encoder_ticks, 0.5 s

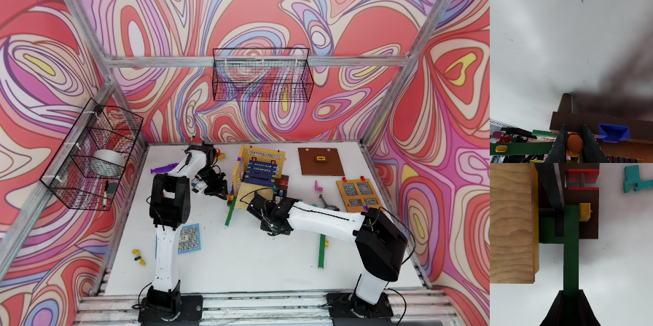R joints 54 103 71 -49 21 65, 259 -52 79, 38 -9 -92, -23 -97 -1, 14. L joints -13 132 108 -74 27 -87, 393 142 60, -21 -43 -88, 97 -23 -12, 12. Camera -119 63 905, 63 -1 -77, -2 -100 -1
2667,3222,2851,1496,2285,2791,14,1905,3550,3275,1210,2355,1057,12

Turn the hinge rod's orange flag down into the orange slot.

2667,3222,2851,1496,2285,2791,0,1907,3624,3397,1093,2351,1050,7
